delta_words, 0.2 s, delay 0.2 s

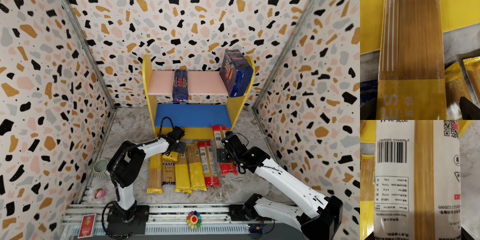R 246 711 371, -4 83 56, 100 1 4, 77. L -23 835 487, 11 88 46, 97 1 -25, 94. Camera 880, 1 76 65, 100 -1 0

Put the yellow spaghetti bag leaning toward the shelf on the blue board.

R right 3 up 11 away 1 cw 3 tipright 1 close 40 L right 19 down 18 near 12 tipnear 1 ccw 3 tipleft 1 open 1
